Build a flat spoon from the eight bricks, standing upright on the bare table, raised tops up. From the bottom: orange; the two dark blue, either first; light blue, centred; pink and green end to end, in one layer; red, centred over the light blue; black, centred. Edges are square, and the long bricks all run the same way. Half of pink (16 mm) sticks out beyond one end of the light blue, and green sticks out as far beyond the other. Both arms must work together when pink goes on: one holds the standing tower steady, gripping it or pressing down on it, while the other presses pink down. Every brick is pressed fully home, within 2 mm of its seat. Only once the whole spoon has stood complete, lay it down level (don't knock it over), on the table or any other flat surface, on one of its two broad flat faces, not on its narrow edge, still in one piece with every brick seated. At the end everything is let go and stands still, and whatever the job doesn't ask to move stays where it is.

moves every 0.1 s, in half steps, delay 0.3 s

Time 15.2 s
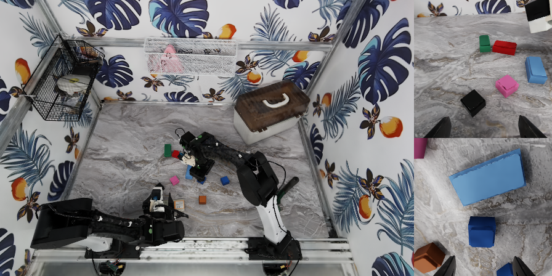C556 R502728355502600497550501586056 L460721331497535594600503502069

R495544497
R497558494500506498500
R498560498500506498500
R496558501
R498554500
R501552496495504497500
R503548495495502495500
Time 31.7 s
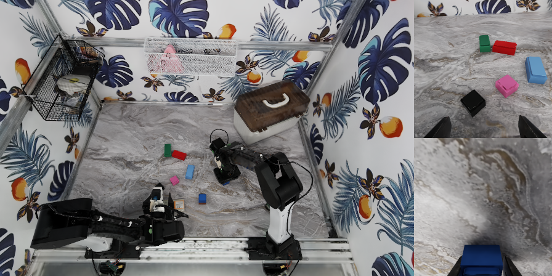C556 R528739354502600497593500537034 L460721331497535594600503502069

R500470498500500500494
R497438496500500500504
R497404496
R478388492503508504500
R465390478505516503500
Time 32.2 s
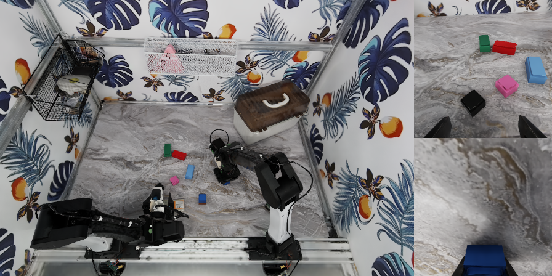C556 R528739353502600496593499536031 L460721331497535594600503502069

R441418442500530500500
R422440417496544499500
R412462410496554501500
R412470418500558502500
R430486440502554502500
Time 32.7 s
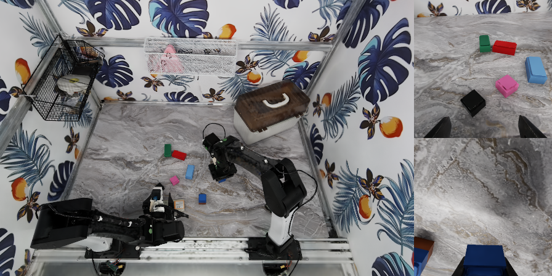C556 R520724348502600497595499531031 L460721331497535594600503502069

R443498455502548502500
R466508480502536502500
R479516494502524502500
R491514504502514502500
R497510505502508500500
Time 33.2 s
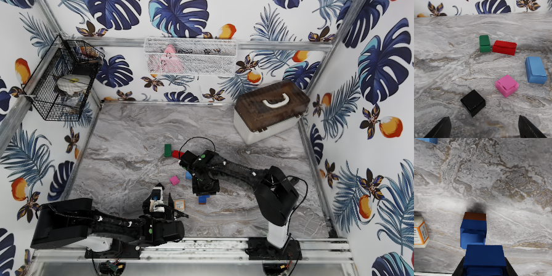C556 R505723332501600495600499506031 L460721331497535594600503502069

R499504504
R499502504
R501502504
R501502504
R501502504
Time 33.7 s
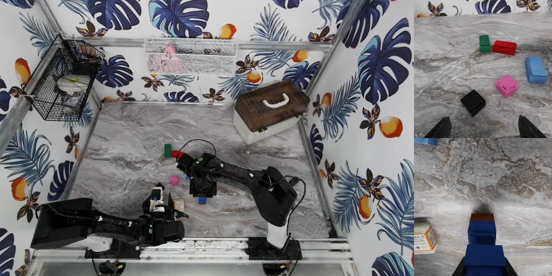C556 R503724331500600496600500498031 L460721331497535594600503502069

hold
hold
R501498504
R501498504
R501498504
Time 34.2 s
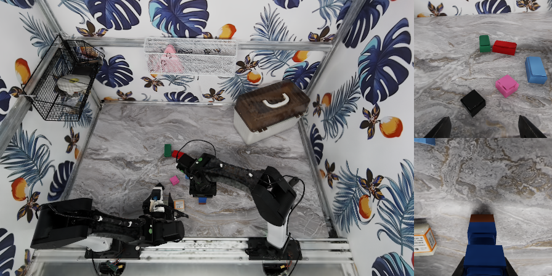C556 R503725331500600496600500498031 L460721331497535594600503502069

R501498504
R498504502
R496512501502498502500
R494514499
R495516497
R499514496
R501512496
R503510495
R505508495
R505508495
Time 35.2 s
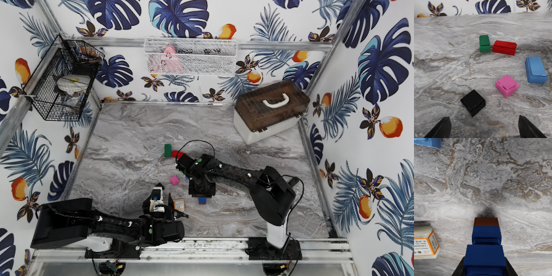C556 R501726332499600497600501498031 L460721331497535594600503502069

R505508493
R503506495
R502504498
hold
hold
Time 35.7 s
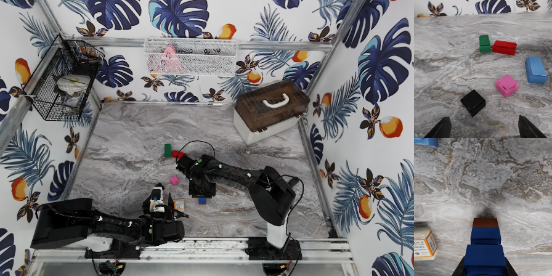C556 R502727331499600497600501498031 L460721331497535594600503502069

hold
R502500498
hold
hold
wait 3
R502514498497500496500
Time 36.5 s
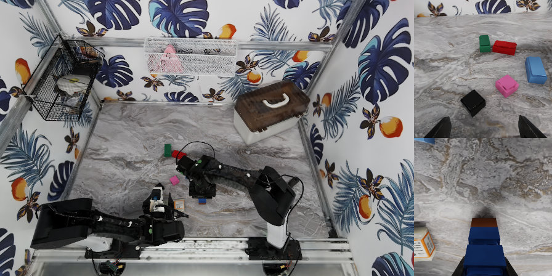C556 R502727331500600497600500498031 L460721331497535594600503502069

R505530495495500493500
R507538495492500489500
R509542492492500489500
R513546492490500488500
R514552489489500486500
R514552489489500486500
R516552489489500486500
R513536492494500491500
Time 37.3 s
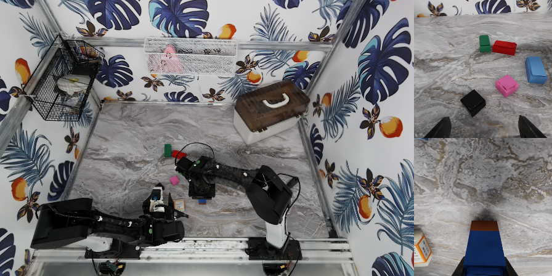C556 R502729331502600495600498499031 L460721331497535594600503502069

R507518495497500496500
R506510497500500500500
R504502497501500504500
hold
hold
hold
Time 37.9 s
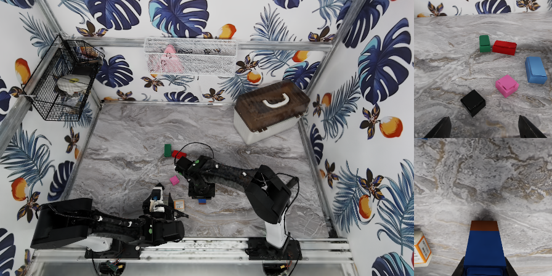C556 R502729331502600495600497499031 L460721331497535594600503502069

hold
hold
hold
hold
hold
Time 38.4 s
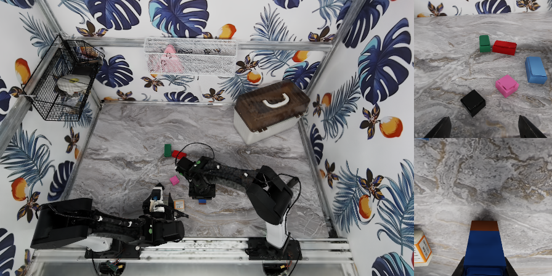C556 R502729331501600496600499499031 L460721331497535594600503502069

R502500500498500498520
R502498500498500498520
R500482500500500498513
R496468501
R496438503500500500506
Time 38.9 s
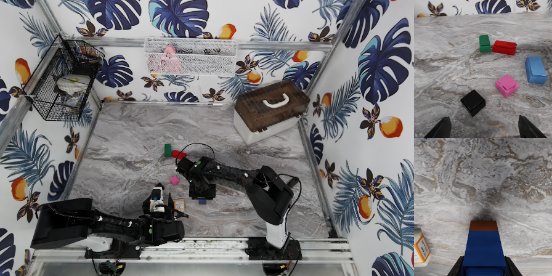C556 R502730330502600496600498499043 L460721331497535594600503502069

R493410505503500504506
R488406514
R491412518503502504500
R482434546503508504500
R474456570500510502500
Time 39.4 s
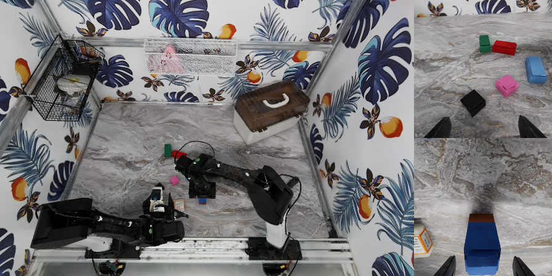C556 R502725331503600495600497499056 L460721331497535594600503502069

R463492606500516500500
R457520622498518498500
R456530618500516500500
R459528609500514502500
R468522583500510502500
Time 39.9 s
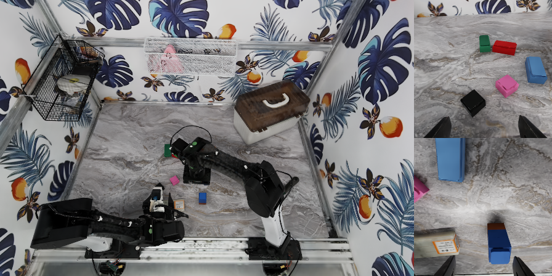C556 R496717344500600496600499492056 L460721331497535594600503502069

R475522564500508502500
R488520533
R495514515
R497502507
R495494507
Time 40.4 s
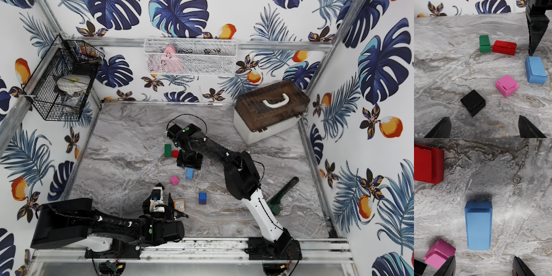C556 R489727363500600497599500483056 L460721331497535594600503502069

R495494507
R495494507
R495494507
R495494507
R497494507
R497494507
R499496504
R499498504
R500500500
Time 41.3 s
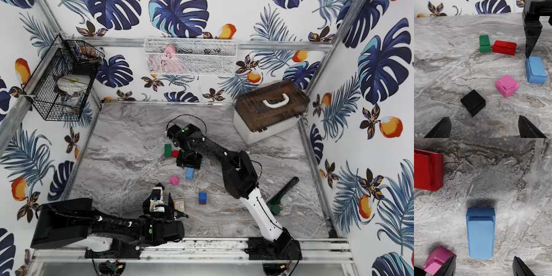C556 R488728364500600496598499483056 L460721331497535594600503502069

hold
hold
hold
hold
R500512498
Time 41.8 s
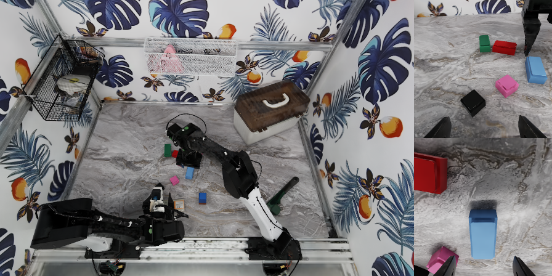C556 R488728365499600496598500482056 L460721331497535594600503502069

R495524497
R495542495
R495558495
R495558497
R492550503
R491534504
R491524504
R492516501
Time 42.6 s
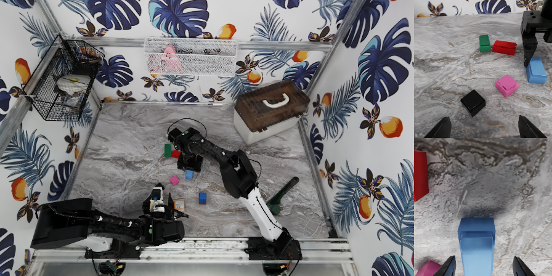C556 R489735364501600495598498482056 L460721331497535594600503502069

R494512501
R496512499500500500494
R498510498500500500494
R498510498500500500493
R498506498
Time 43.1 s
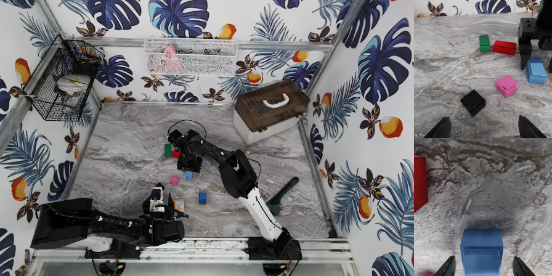C556 R488738364500600496598500482055 L460721331497535594600503502069

R498506498500500500476
R500504498500502500478
R500504498500502500488
R502504498500500500494
R502492498500500500494
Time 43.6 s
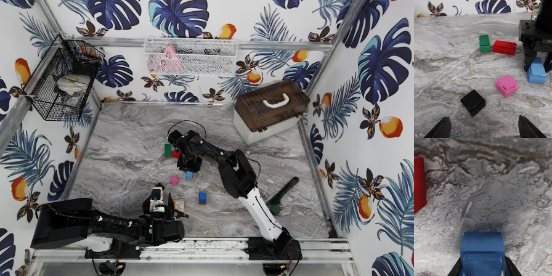C556 R488739365500600496598500482034 L460721331497535594600503502069

R502480498500500500494
R502448498500500500504
R502416498
R505392485
R515386471502496500500
R540396428500490498500
R551394399502486500500
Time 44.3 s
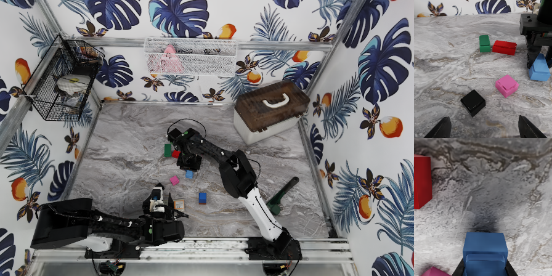C556 R488734365500600496598500482031 L460721331497535594600503502069

R557402380503482504500
R548414385508478509500
R539440403510480508500
R530462417508482509500
R512488443508486509500
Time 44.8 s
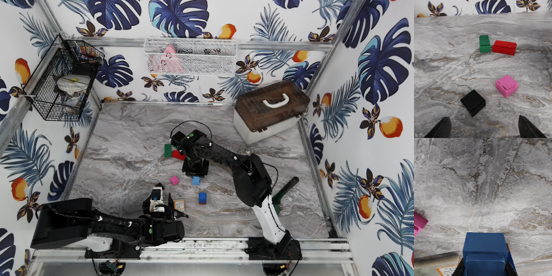C556 R497721348504600492599495488031 L460721331497535594600503502069

R503506459508488509500
R490508479508492509500
R484502493508496511500
R482486503510498510500
R487480504508498511500
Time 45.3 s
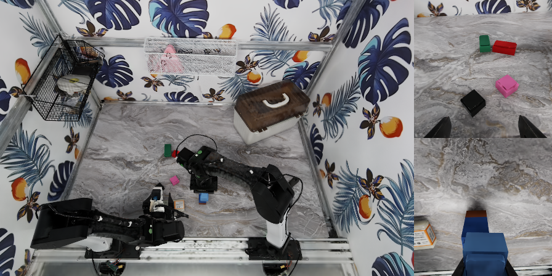C556 R505721332505600492600495497031 L460721331497535594600503502069

R488478502508498509500
R492478499505498507500
R492478499505498505500
R494478499505498505500
R494478499505498505500
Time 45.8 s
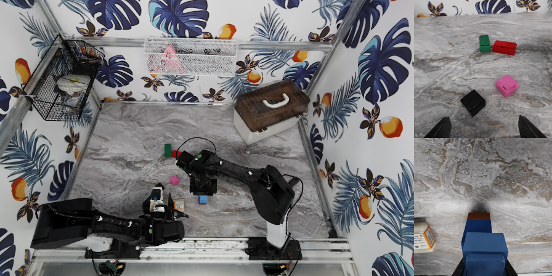C556 R503723332503600494600497497031 L460721331497535594600503502069

R496480501505500505500
R498488502
R500496502
hold
hold
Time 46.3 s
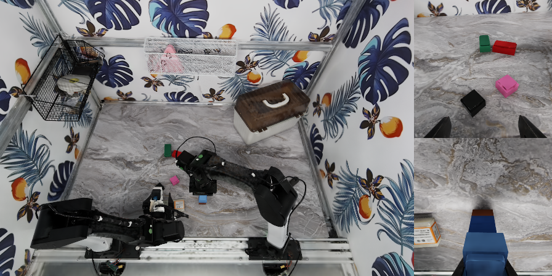C556 R502720332500600496600500498031 L460721331497535594600503502069

R498508502500498500500
R496514503
R496516501502496500500
R498518500
R502516498
R502512500
R504512501
